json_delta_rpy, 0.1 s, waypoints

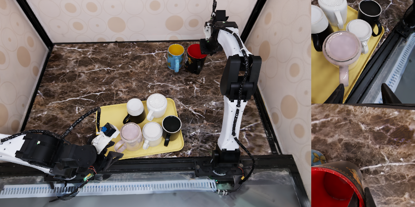R 543 -312 118, 45 4 -89, 8 -100 -1, 9. L 38 96 155, 33 -64 -69, -79 -59 17, 53. Camera -167 -45 821, 51 -1 -86, -3 -100 -1

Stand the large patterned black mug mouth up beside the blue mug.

{"right": {"position": {"x": 12.7, "y": 1.0, "z": 4.9}, "rotation": {"roll": -0.6, "pitch": -6.1, "yaw": 0.2}, "grip": 0.00}, "left": {"position": {"x": 9.7, "y": 25.2, "z": -20.9}, "rotation": {"roll": 8.4, "pitch": -3.6, "yaw": 2.6}, "grip": 0.58}}
